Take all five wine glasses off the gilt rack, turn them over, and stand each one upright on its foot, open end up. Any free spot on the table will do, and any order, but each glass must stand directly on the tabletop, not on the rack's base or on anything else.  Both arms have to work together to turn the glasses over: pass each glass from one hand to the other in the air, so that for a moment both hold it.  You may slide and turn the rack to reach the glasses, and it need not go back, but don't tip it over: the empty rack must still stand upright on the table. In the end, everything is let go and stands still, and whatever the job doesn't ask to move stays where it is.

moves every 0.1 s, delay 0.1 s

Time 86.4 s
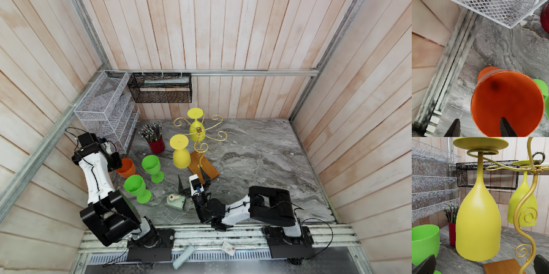C551 R483668336461483591592499539091 L396677347485593534591500542036

hold
hold
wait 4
R493504508499502501500
R486508516498504502500
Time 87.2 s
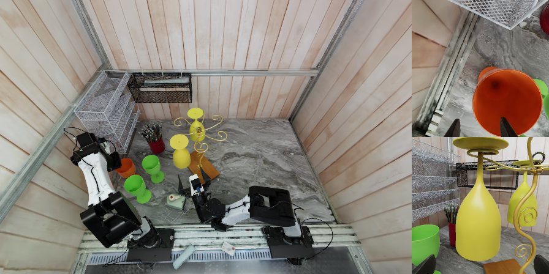C551 R483668336461483591592499539091 L395676346484592535591500542036

R479511527497505504500
R476509535497507505500
R485505532497506505500
R489502531498504503500
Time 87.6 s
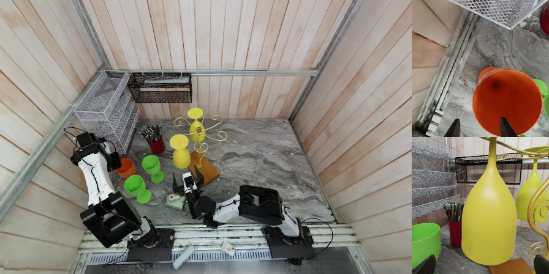C551 R476673342465484592593501536091 L395676346484592535591500542036

R492499531498502502500
R491496531
R490496530
R491497523
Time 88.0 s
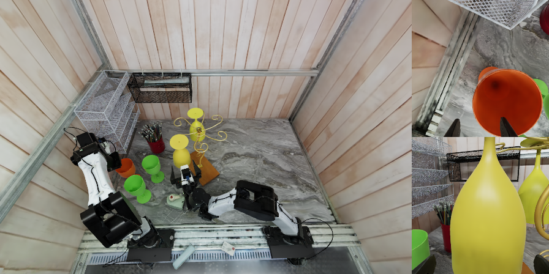C551 R474674351469485594595502532091 L395676346484592535591500542036

R491497517
R492496515
R492495515
R494494513
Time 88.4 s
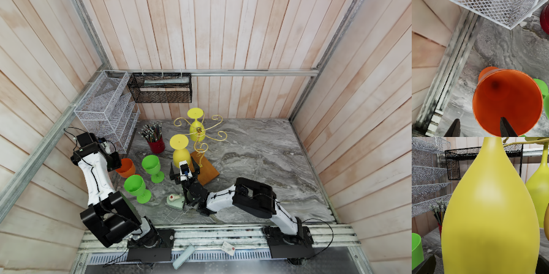C551 R472674355468486594595502532091 L395676346484592535591500542036

R496494510
R497494507
R497494506501499503500
R498493506501500503500
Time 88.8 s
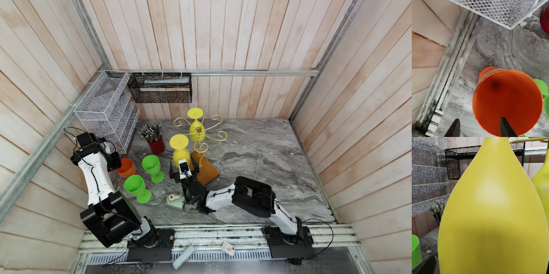C551 R471675356468487594594501533091 L395676346484592535591500542036

R498493506501500503500
R499493505501500503493
R500495503501500502493
R500498501500500501486
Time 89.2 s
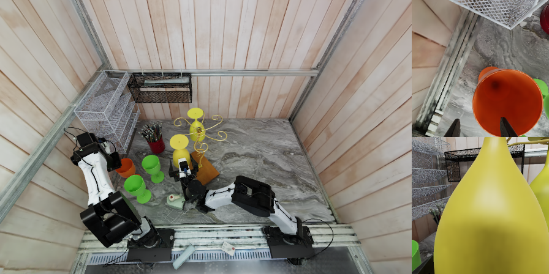C551 R471673358468485594594503533086 L395676346484592535591500542036

R500499500500500501486
R500499500500500501486
R500499500500500501493
R500499500500500500493
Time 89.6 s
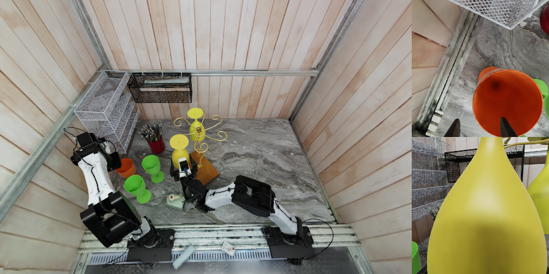C551 R470673358468485594594503533079 L395676346484592535591500542036

R500495499500500500493
R500490497499500500490
R495488496
R491487495498500501490
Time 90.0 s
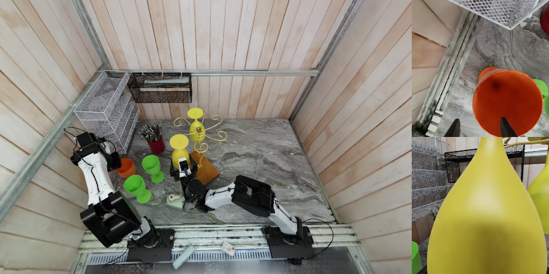C551 R470673358468485594594504533079 L395676346484592535591500542036

R489487497
R488490497497501501490
R489495500497501500490
R489500502497501499490
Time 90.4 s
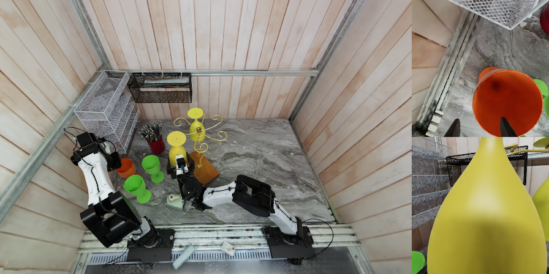C551 R467669359468485594594506533079 L395676346484592535591500542036

R491505505497501498490
R494507508496501498490
R497507510497501497490
R499506511497501497490
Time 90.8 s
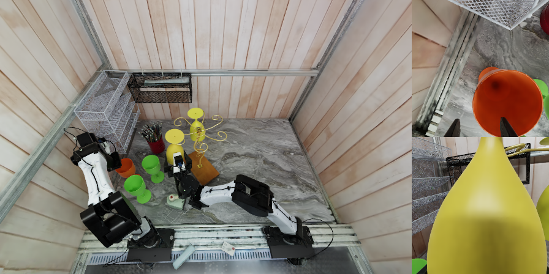C551 R464668360469487594594510533079 L395676346484592535591500542036

R503506511497500496490
R505506510497500497490
R508503506497500498490
R511501502496499500490
